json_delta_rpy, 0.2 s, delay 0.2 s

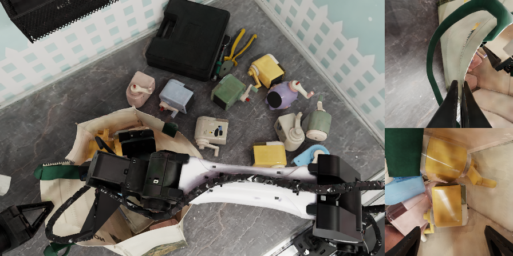R 390 7 153, 63 -3 -78, 71 -37 60, 81. L 368 210 188, 21 -76 -62, -22 -65 73, 3. Camera 160 1 820, 29 -18 -94, -53 -85 0

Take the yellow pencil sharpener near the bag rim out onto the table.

{"right": {"position": {"x": 0.8, "y": -0.7, "z": -5.5}, "rotation": {"roll": -0.7, "pitch": 0.1, "yaw": 0.3}, "grip": 0.85}, "left": {"grip": 0.00}}
